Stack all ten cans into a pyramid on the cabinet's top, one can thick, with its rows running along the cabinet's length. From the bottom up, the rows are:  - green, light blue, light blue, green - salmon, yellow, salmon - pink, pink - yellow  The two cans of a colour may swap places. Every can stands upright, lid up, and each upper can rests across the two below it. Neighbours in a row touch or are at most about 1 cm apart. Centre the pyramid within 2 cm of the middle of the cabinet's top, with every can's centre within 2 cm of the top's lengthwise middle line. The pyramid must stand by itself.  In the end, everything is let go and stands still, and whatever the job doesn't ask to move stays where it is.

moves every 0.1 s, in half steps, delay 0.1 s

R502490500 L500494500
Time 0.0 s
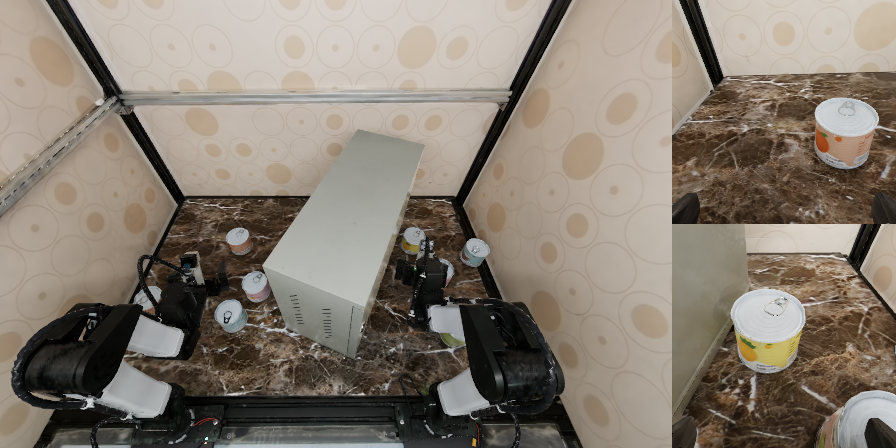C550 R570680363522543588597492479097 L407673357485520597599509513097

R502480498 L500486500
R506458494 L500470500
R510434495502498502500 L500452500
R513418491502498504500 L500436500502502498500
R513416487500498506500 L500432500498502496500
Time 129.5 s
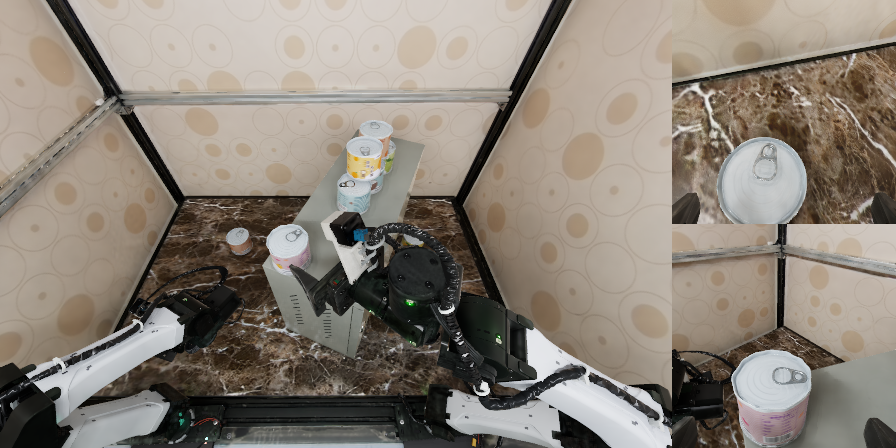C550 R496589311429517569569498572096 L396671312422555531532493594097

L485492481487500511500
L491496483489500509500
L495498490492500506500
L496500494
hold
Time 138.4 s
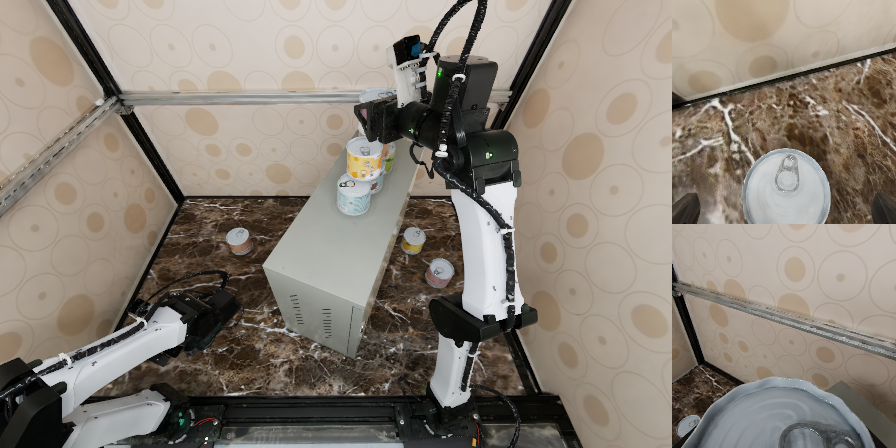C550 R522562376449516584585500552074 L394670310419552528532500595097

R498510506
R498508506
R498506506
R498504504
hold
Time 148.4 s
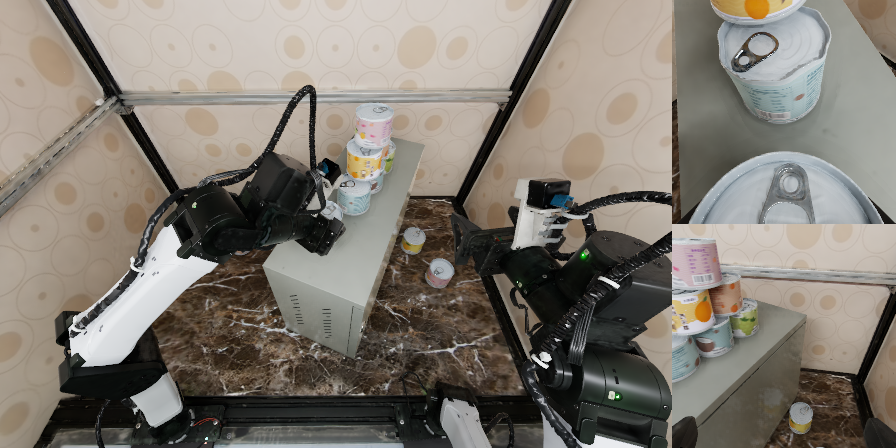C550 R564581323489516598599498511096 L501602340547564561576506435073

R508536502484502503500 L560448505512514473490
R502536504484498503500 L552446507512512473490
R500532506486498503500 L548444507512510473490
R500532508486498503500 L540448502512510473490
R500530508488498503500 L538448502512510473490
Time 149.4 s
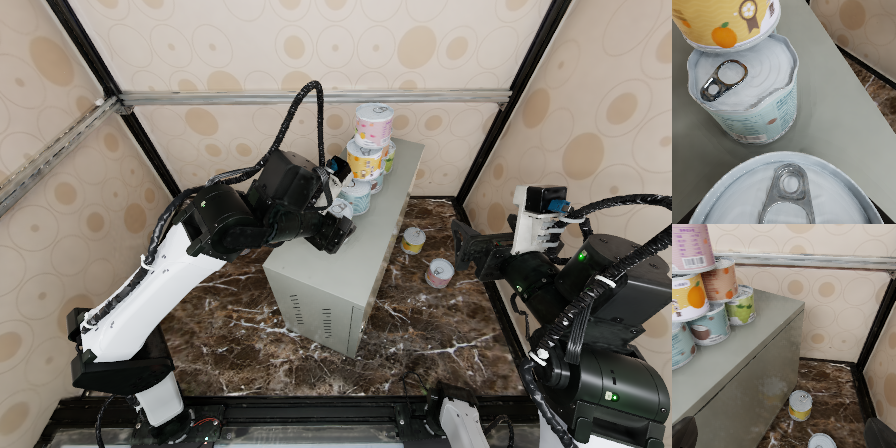C550 R565585322490522597599500511096 L506600340554561558572502431073

R500502504 L516466507509500484490
L510474507507500488490
L502478504504500492490
L498484502504498494490
L496488500
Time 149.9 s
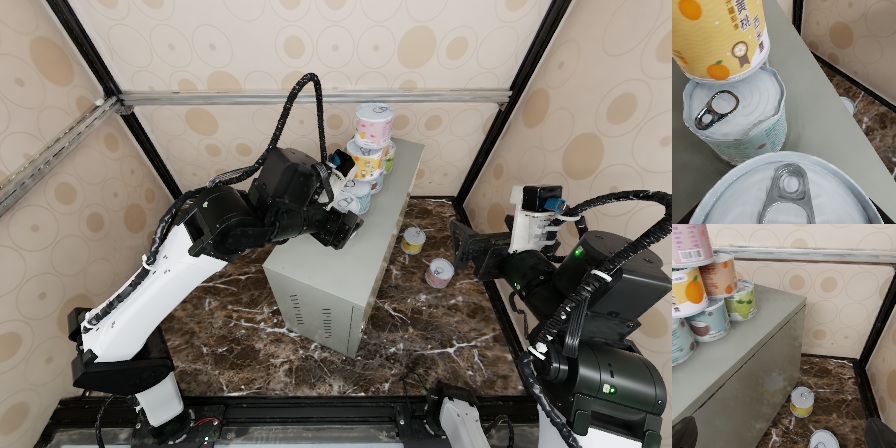C550 R565586323489523597599501511096 L509597341558555560572500430073

L494492500
L492494500
L492496500
L494500500
L496502502
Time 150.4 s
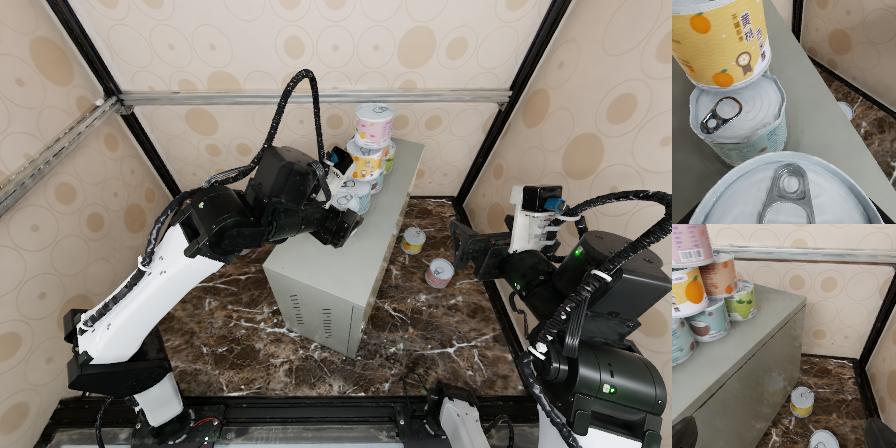C550 R565586323489523597599501511096 L509596341559554561572500431073

L500504502
L500504502
L500504500
hold
L502504500
L502504500
L504508506
L507512514
L511520521
L512528527
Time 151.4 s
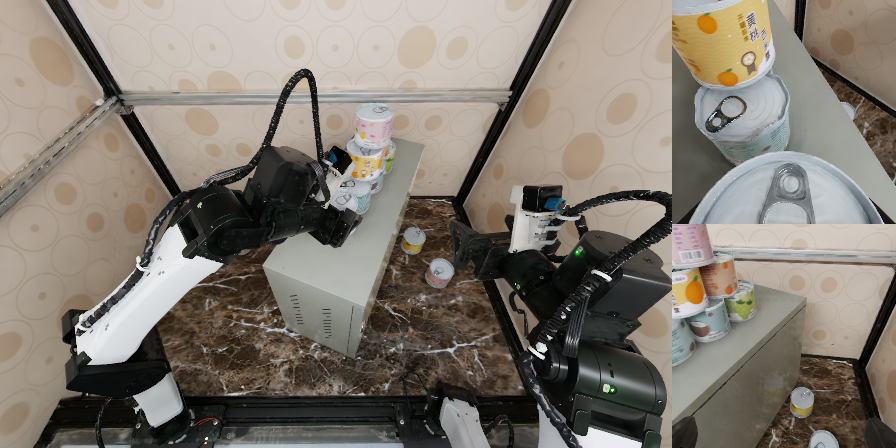C550 R565586323489522597599500511096 L508596341558554561572500431073

L516536527
L512538527
L509530523
L507520518
L501504510502504496490
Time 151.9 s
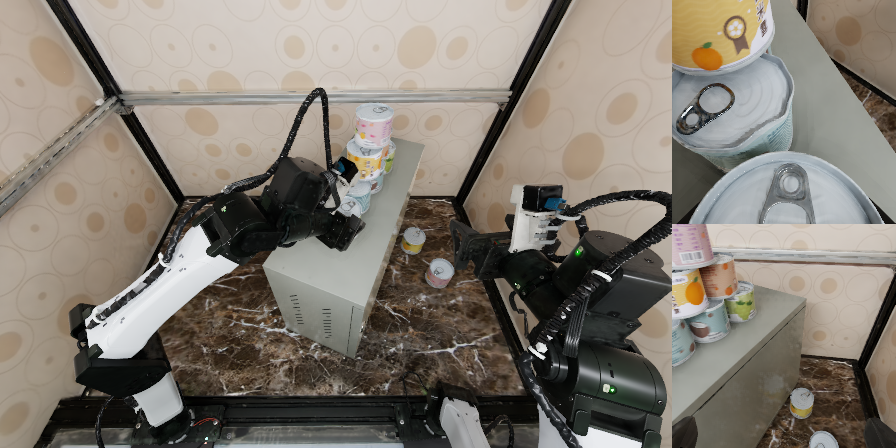C550 R565586323489522597599500511096 L511604344557555561573500432074

L498508506
L496508506500504500509
L496508504
L494508504500502502519
L494510504500502502519
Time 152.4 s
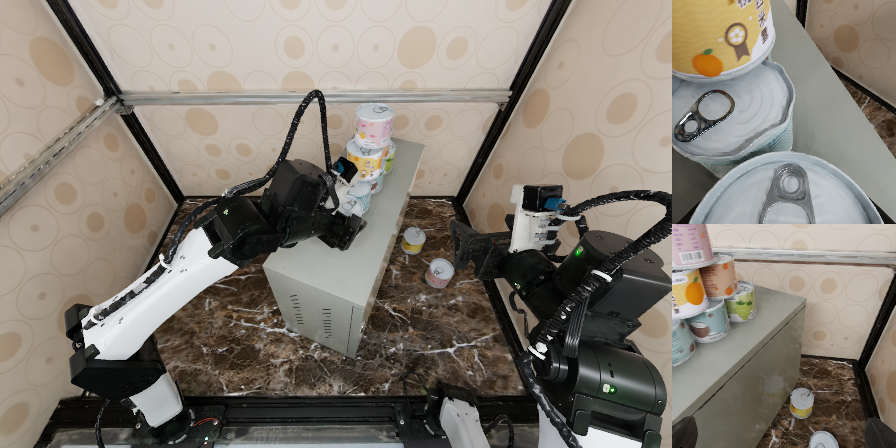C550 R565586323489522597599500511096 L511603345558553562573499431081

L494512504498502504516
L494524502496502508506
L488528495493502510500
L481524483493502510500
L464514466494504508500
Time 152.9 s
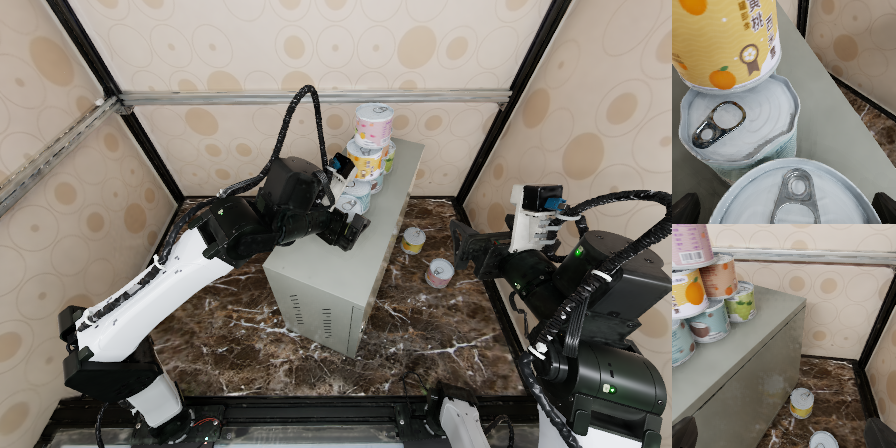C550 R565586323489522597599500511096 L510603345559552562573500431097

L447498449496504506500
L429486444500504504500
L421482445500502502500
L428492456500502502500
L427502480500498502500
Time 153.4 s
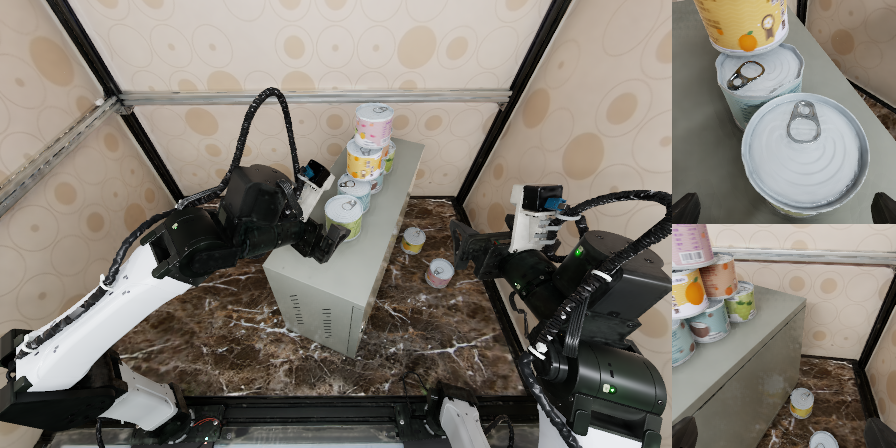C550 R565586323489522597599500511096 L497597336561549563572500431097

L424514500498494502500
L421512513500492500500
L447508511
L453502517502494494500
L450502527502492492500
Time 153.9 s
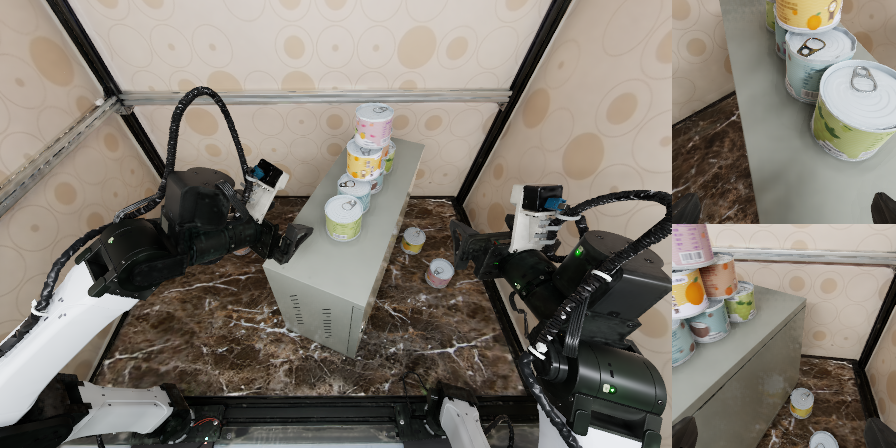C550 R565586323489522597599500511096 L481596337557546568576499435097

L436508540502488492500
L454504531502492494500
L460506532504494492500
L458512536504494492500
L443522547504488492500
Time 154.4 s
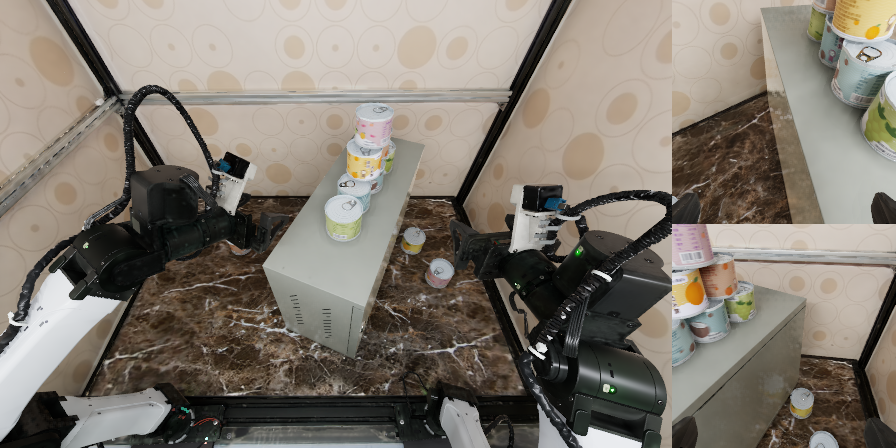C550 R565586323489522597599500511096 L468597344552542574583497444097

L460516538504492494500
L470522534504494494500
L472534536506494496500
L459550546506490496500
L470538536504492496500
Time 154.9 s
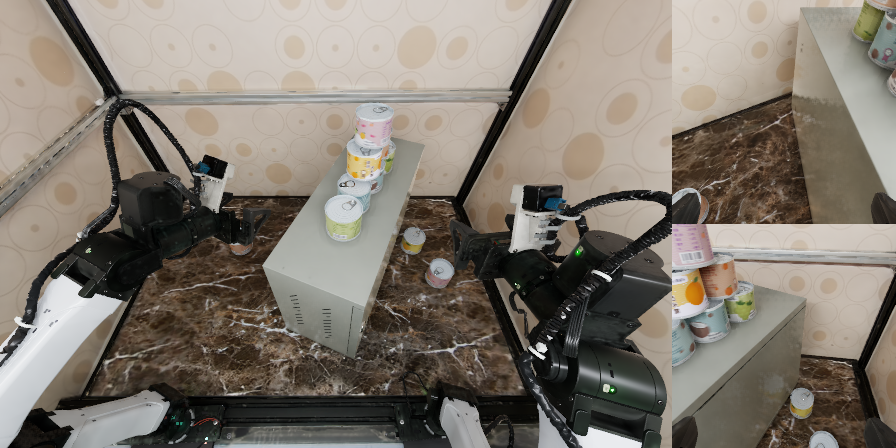C550 R565586323489522597599500511096 L456604351545539580588496453097

L476538535506494496500
L480540535508494496500
L472558540508490498500
L480546533506494498500
L480546533508494498500
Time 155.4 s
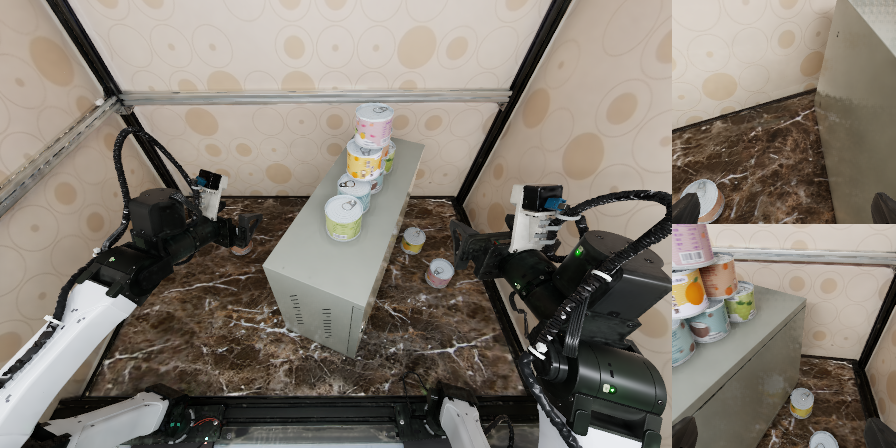C550 R565586323489522597599500511096 L449616357539538584591496459097

L478544535510492499500
L472560536508490498500
L480546529506492500500
L480546531508492500500
L478552535508490500500
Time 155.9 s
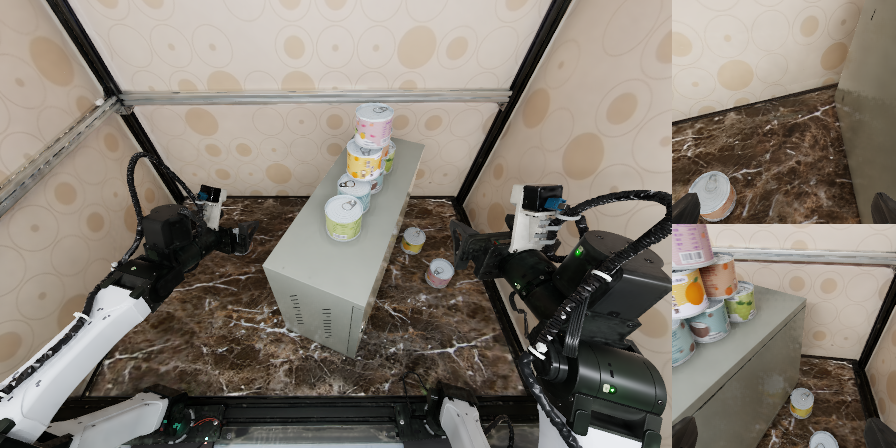C550 R565586323489522597599500511096 L444626361534535587593497464097

L468576540506486500500
L476564535502490500500
L476564535504490500500
L474562535506488500500
L466576536506486500500
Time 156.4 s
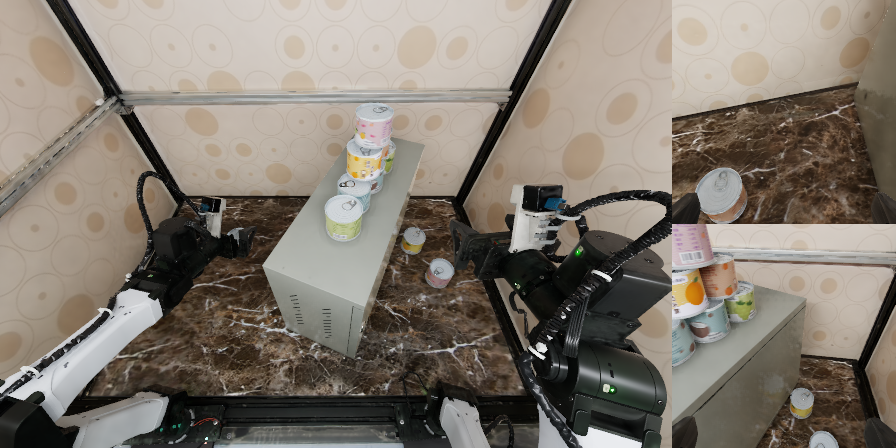C550 R565586323489522597599500511096 L439638366529532590595498470097

L474566531502488500500
L472562528504488500500
L470560528506488500500
L464576530506486500500
L471568524502488500500
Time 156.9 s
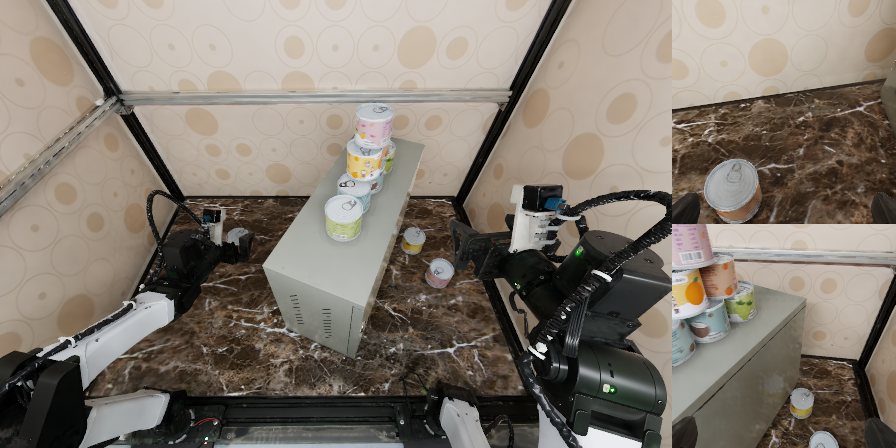C550 R565586323489522597599500511096 L433652370522532592597499478097

L471564524504488500500
L469558524506488498500
L462572526506486500500
L469566518502488500500
L473556516504488500500
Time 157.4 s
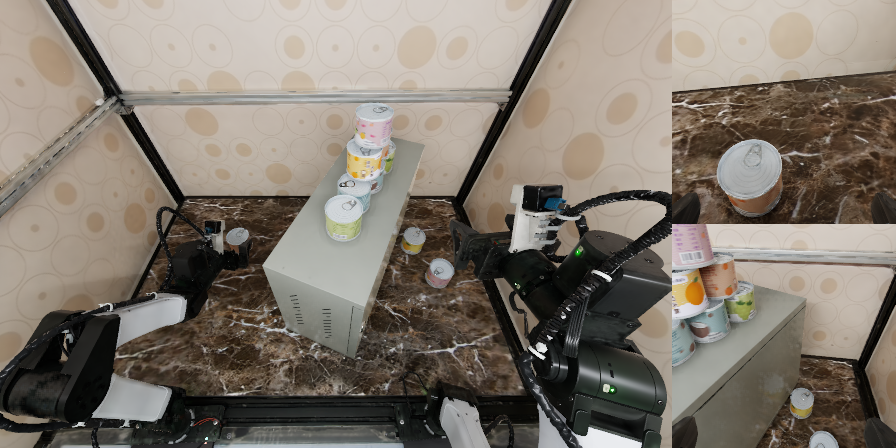C550 R565586323489522597599500511096 L426666373515532593599500485097

L477540515506490498500
L477542515504490498500
L477546511500490498500
L481540509500492498500
L484536505500494498500
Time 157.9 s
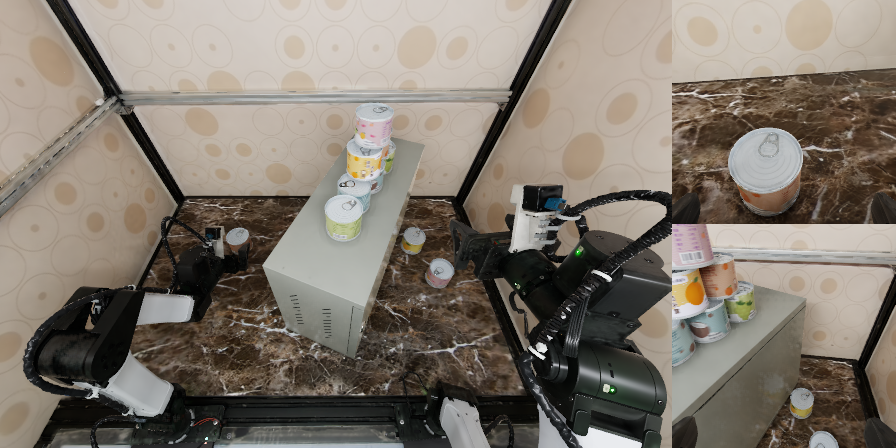C550 R565586323489522597599500511096 L423672375511529595599500489097

L486536503498494498500
L488538501498494498500
L490538503496494498500
L488542501494494498500
L488538501494494498500
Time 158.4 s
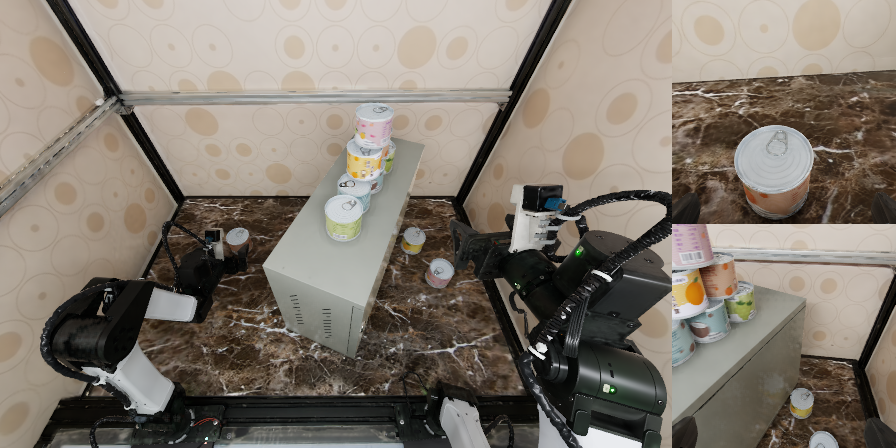C550 R565586323489522597599500511096 L422674376509527596600501491097

L490534499494494498500
L492530498494496498500
L494528498494496498500
L494530498492496498500
L494532496492498498500
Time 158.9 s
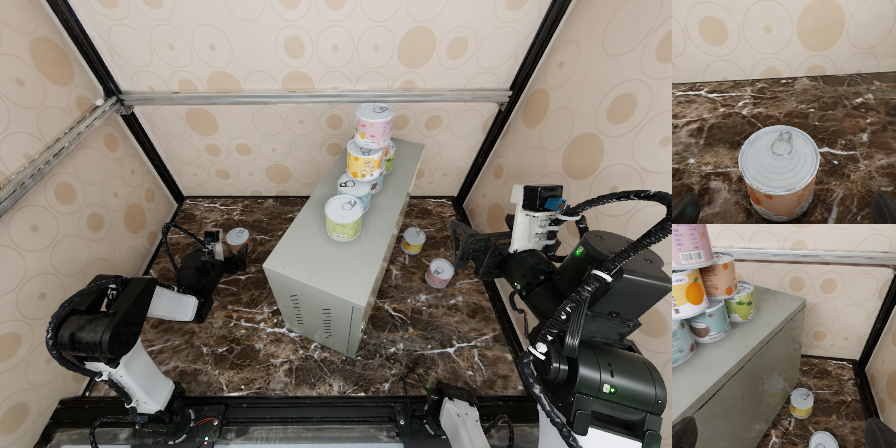C550 R565586323489522597599500511096 L421675377508526596600501492097

L496528496492498498500
L498518498
L500506500
hold
hold
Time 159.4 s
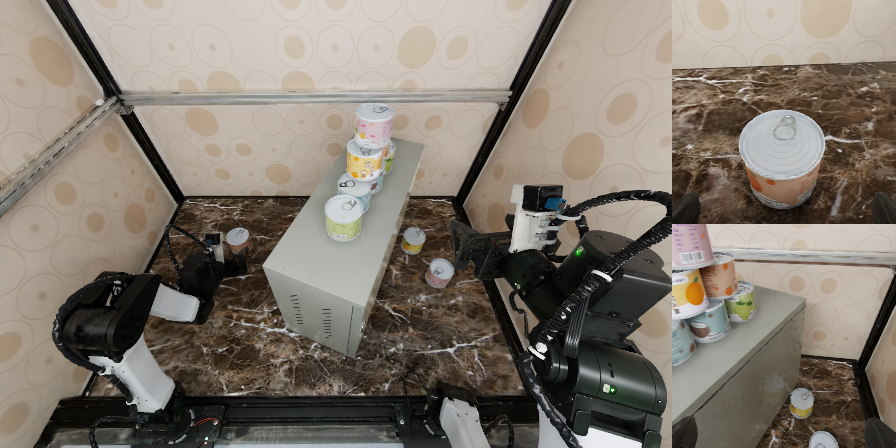C550 R565586323489522597599500511096 L420679376507529595600499493097

hold
R504512504 L501506514
R506522508 L500514528
R509534513 L501524550
R507540514 L502522570
R505536512 L501518580508500500500
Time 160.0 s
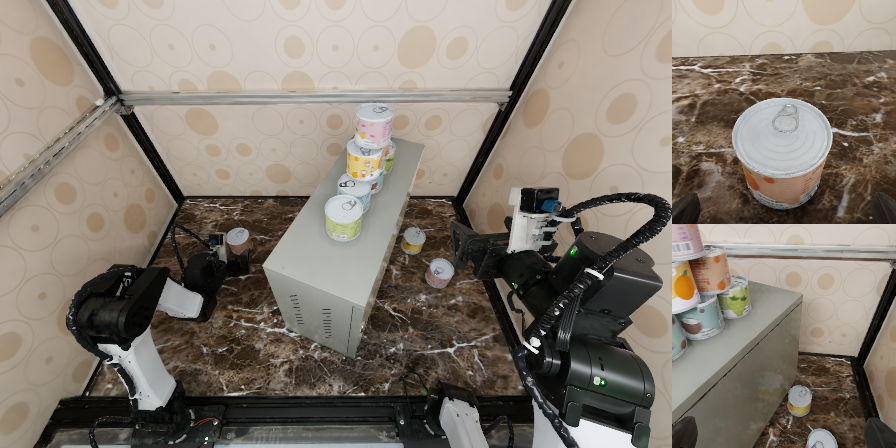C550 R567590325491524597600501509096 L420685381507532594600499493097

R503532512502494500500 L503520582508500500500
R503530512504494498500 L504518572508500500500
R503530514504492498500 L502516564506500500500
R501532514504492498500 L501506548506500500491
R501532512504492498500 L502500536506500500491
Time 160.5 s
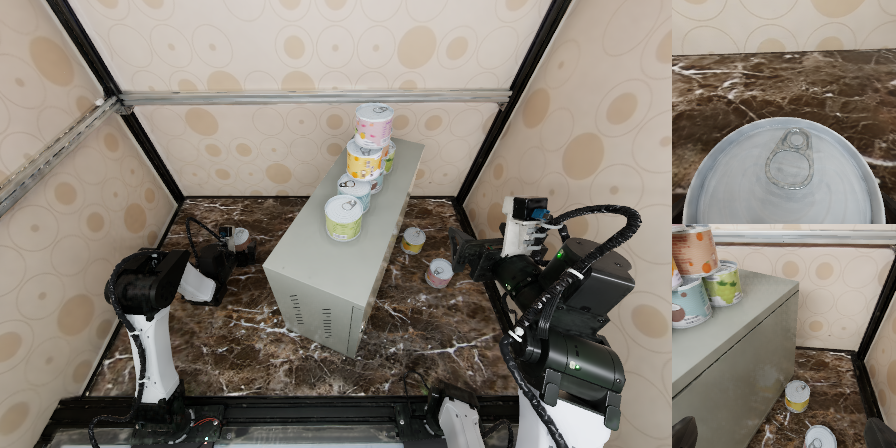C550 R569597328490524596600501510096 L421693393507531595600499493093

R501532512504492498500 L501494524504500500494
R501532510504492498500 L501492516
R503532512504492498500 L499488512
R503532512504492498500 L499490512
R501534512504492498500 L499490512504500500470
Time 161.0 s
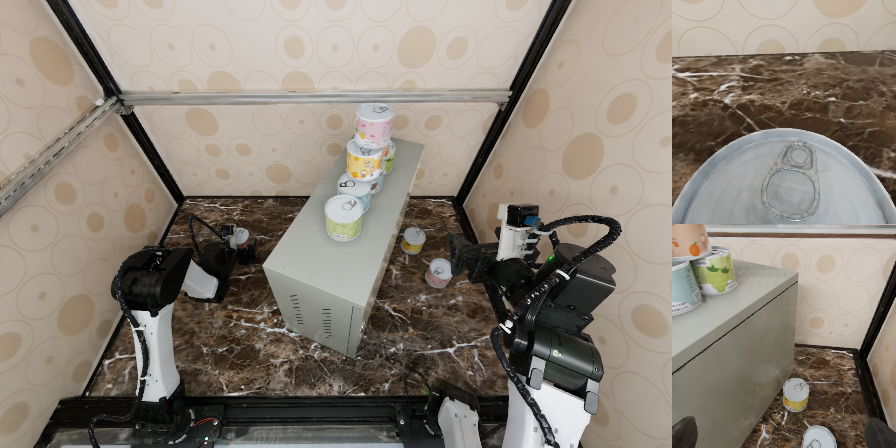C550 R572604331489524596599501511096 L421693395507530595600499493088

R501534510502492500500 L499492510502500500471
R501534510502492500500 L500498504500500502485
R503534510504494498500 L500498504500500502485
R503538510504492498500 L500498502500500500485
R505540510502492498500
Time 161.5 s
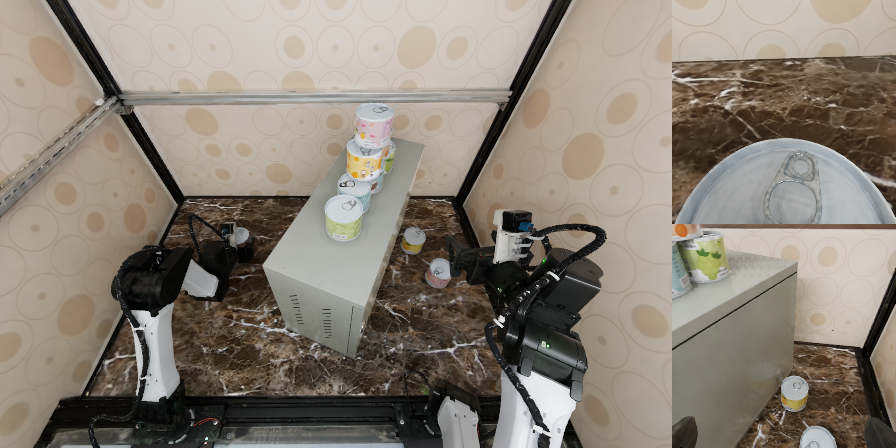C550 R573611333487524596599501513096 L421692396507530595600499493074

R505536510504492498500 L504484508
R503536510504492500500 L505470514502502500490
R503540510502492500500 L509448513
R503540510502492500500 L512426507
R503540510502492500500 L510424495504504500490
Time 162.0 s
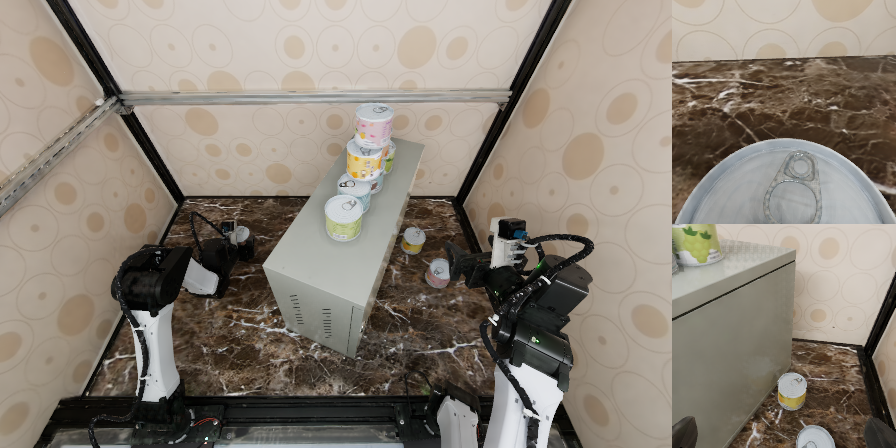C550 R576617335485523596599501515096 L421692397507533594600499493074

R505542512500492500500 L511422489508504500490
R505544510500492500500 L509428490512504501490
R505544510502492500500 L508440492512502501490
R504544508502492500500 L508448494512502501490
R504542508502492500500 L508448496514502501490
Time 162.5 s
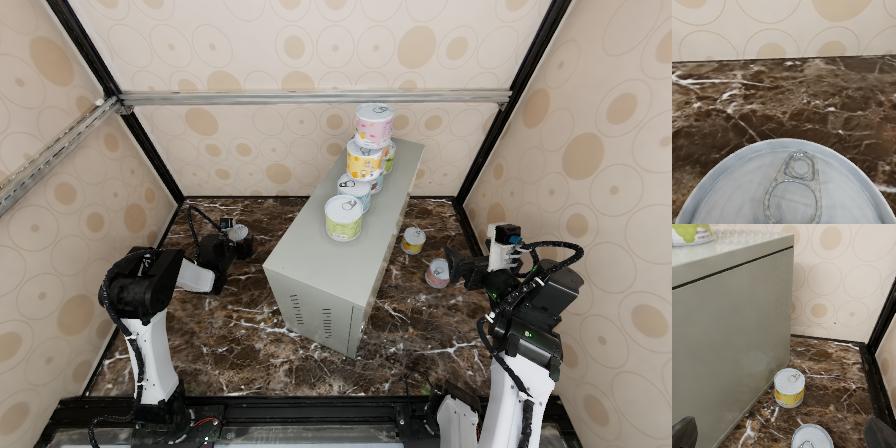C550 R578625338483523596599501517096 L421689396506536593600499493074

R504540508502492500500 L508444498516502499490
R506542506502492500500 L508440500516502499490
R504544506502492500500 L512430503516504499490
R504544504502492500500 L516428503516504499490
R502544504502492500500 L524426499510506501490
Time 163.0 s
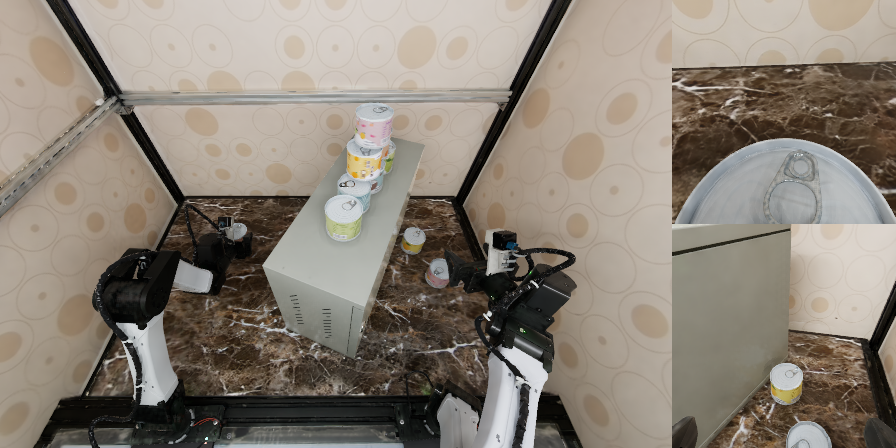C550 R581632340481523595598502519096 L421682396507531595600499493074

R502544504502492500500 L535432492504508500490
R500538502502492500500 L543430486498510502490
R500536502502492500500 L545428485498512502490
R500534500502494500500 L543434486496512502490
R498534500500494500500 L543436488496512502490
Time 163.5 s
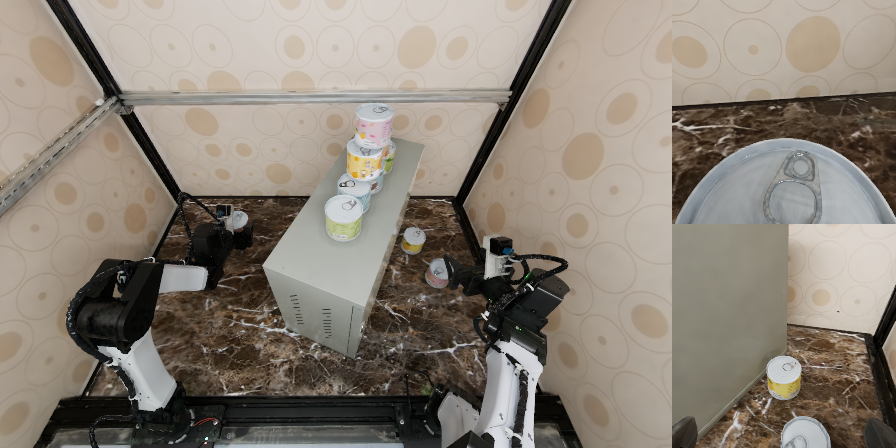C550 R583639342480523595598501520096 L428666393512528595599500488074

R498534500500494502500 L547434489496512502490
R498534500500494502500 L551424489498514500490
R498538498500494502500 L555414489500514500490
R498538498500494502500 L553410489500514500490
R498536498500494502500 L553412487498514500490
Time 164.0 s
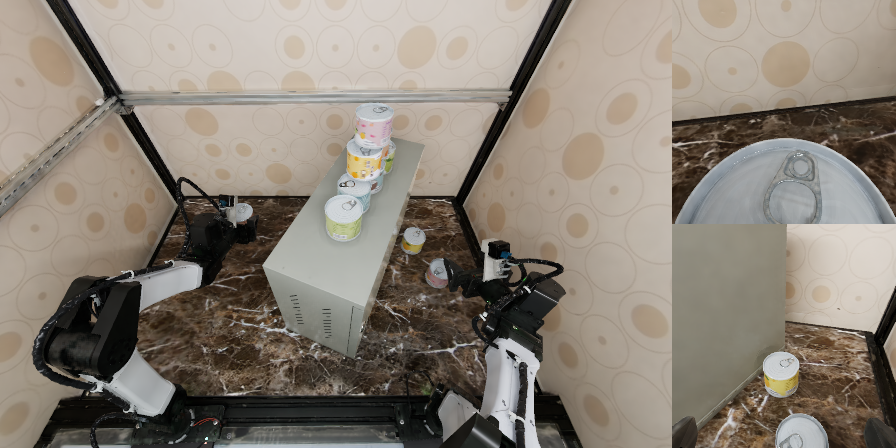C550 R585643343479522595598501521096 L436652390518529594598500481074

R498536498500494502500 L553416485498514500490
R498536496500494502500 L553418481498516502490
R496538496500494502500 L553420481496516502490
R496538496498494502500 L553418479496516502490
R496538496498492502500 L555416477498516500490
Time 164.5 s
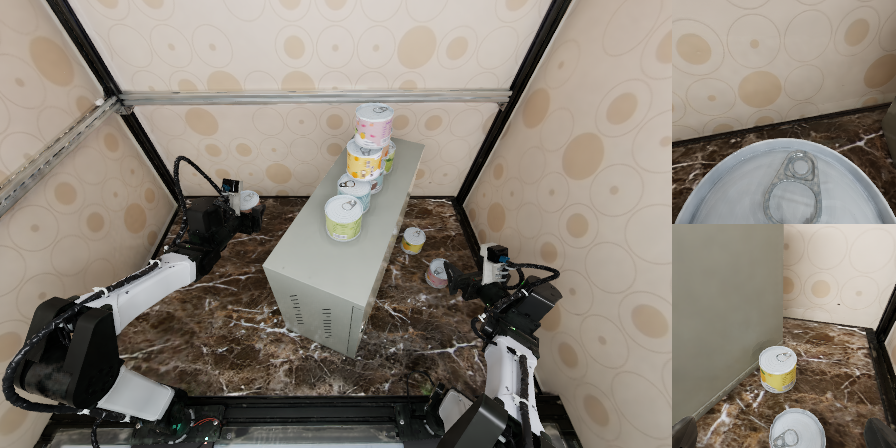C550 R586648343478522595598501522096 L445637387525529592597500474074

R496536496500494502500 L554416473498516500490
R496538494500494502500 L554418471498516500490
R494536494500494504500 L554416471498516500490
R494534494500494502500 L552416471498516500490
R494534494500494502500 L552414469500516500490
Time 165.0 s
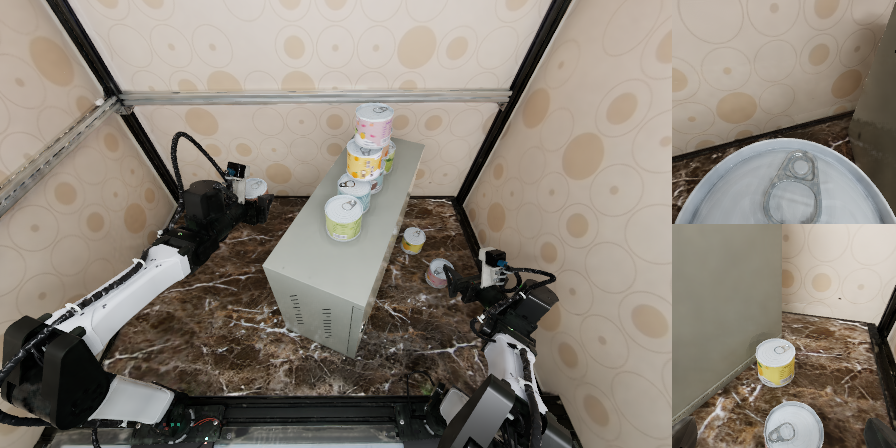C550 R588653344478522595597501523096 L455622382533530590594500466074

R494536494498494502500 L552414467500516500490
R494536494498494504500 L552416465500516500490
R494536494498494504500 L552416463500516500490
R492536492498494504500 L552418461500516500490
R492536492500494504500 L550420461498516500490
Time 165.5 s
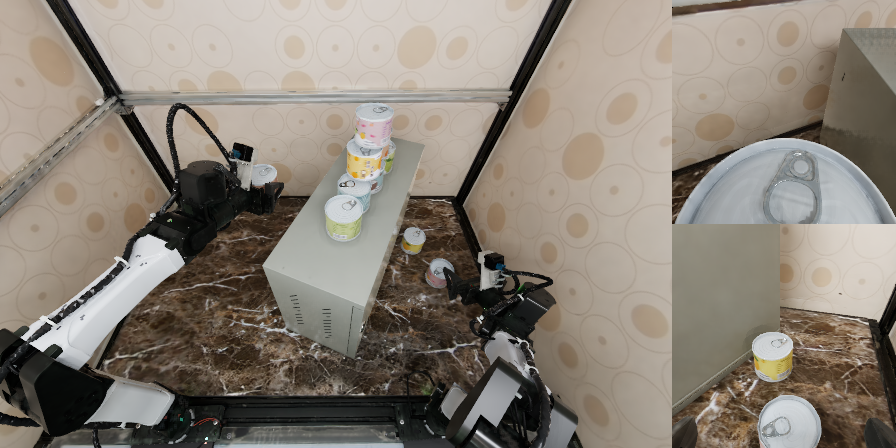C550 R589658345477522595597501524096 L464606376541529587590500457074

R492536492500494502500 L552424461498514502490
R492536492498494504500 L554430463498514502490
R492532492498494502500 L558444467496514502490
R492532492500494502500 L560460473494514504490
R493536490498494504500 L563472480490512505490
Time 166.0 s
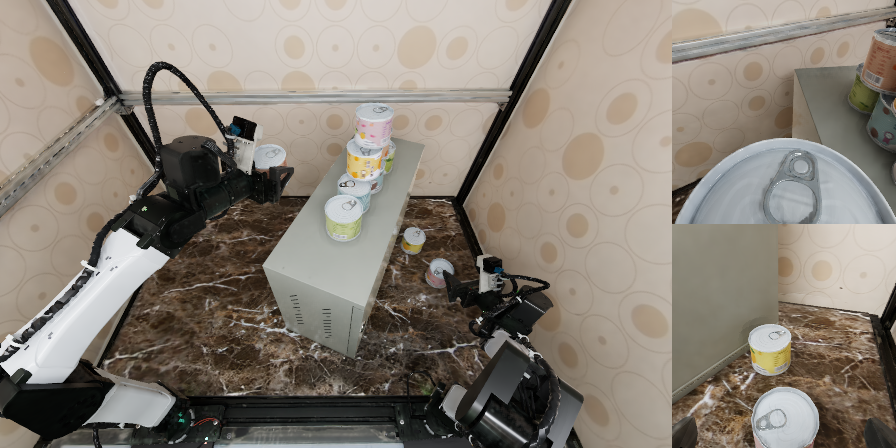C550 R591662345476522595597500524096 L474586366551523583585500448074

R493538490498494504500 L565478480490512505490
R491534489498494504500 L569478476490512505490
R491532489500494504500 L570480474492512504490
R489534489498494504500 L574480474492512504490
R491534489498494504500 L579496477492510504490
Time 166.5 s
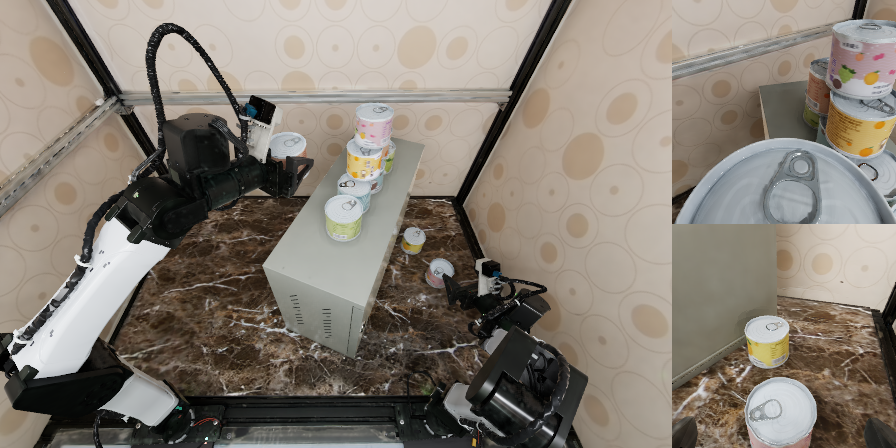C550 R592667345476522594597500525096 L487575358559523577579500439074

R491534489498494504500 L587512479490510505490
R491532489498494504500 L589526483490510505490
R487526487498496504500 L566532496490506505490
R487524487500496504500 L558536503490502505490
R487526487498496504500 L552532507492500506490
